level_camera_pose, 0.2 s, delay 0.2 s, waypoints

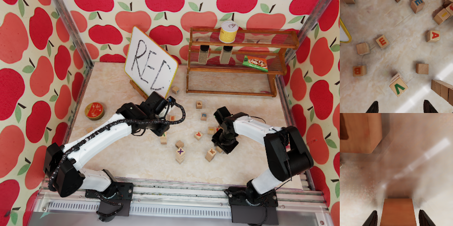R 230 934 352, -7 100 -6, 71 1 -71, 48. L -41 767 395, 31 89 34, 74 0 -68, 48. Camera 955, -1 86 51, 100 1 0
R557733338493600494571501429048 L490692349531589534574500432048

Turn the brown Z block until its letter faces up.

R557734338494600494571500430048 L490692349531589534574500432047
